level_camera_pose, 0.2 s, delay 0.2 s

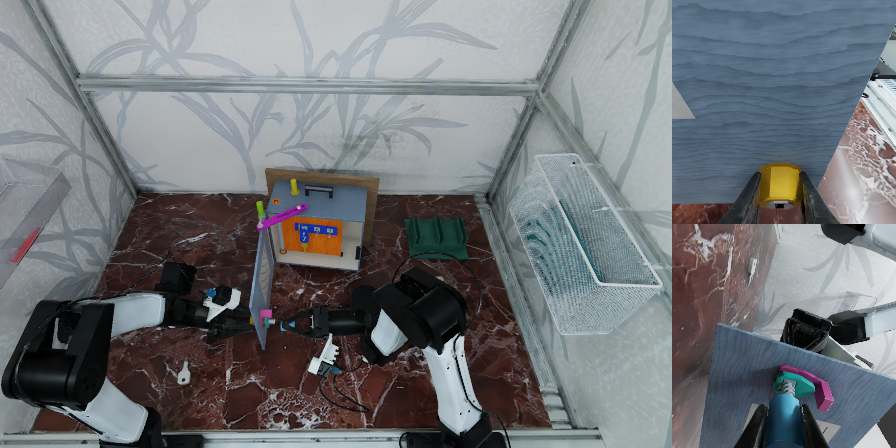R -90 799 387, -100 3 -6, -1 -94 -34, 21. L -170 791 392, 96 29 2, 2 1 -100, 27. Camera 902, 1 76 65, 100 -2 0
R478700347400503494499406466021 L458698348596529502502501400027

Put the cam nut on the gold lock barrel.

R476698349400500496501407462000 L458698348596529502502501400000
